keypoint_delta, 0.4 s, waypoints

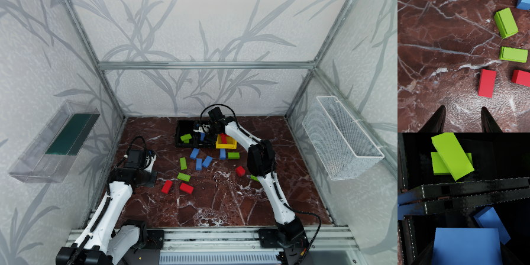R 42 825 653, -43 85 32, 17 -28 95, 63. L -220 747 347, 9 91 41, 98 0 -20, 41. Camera 884, 0 77 64, 100 0 0

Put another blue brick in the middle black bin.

R502499501505487541491509463 L500500500496500501504500499
